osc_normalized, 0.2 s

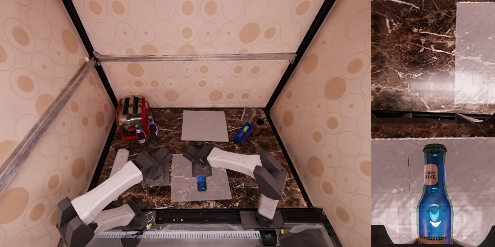R 194 -24 43, 24 -2 -97, 2 -100 3, 45. L 124 192 126, 25 2 -97, 4 -100 -1, 68. Camera -125 62 876, 64 -1 -77, -1 -100 0

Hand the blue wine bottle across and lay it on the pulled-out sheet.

[-0.003, -0.001, -0.028, 0.000, 0.000, 0.000, 0.34, 0.000, 0.000, 0.000, 0.000, 0.000, 0.000, -0.86]
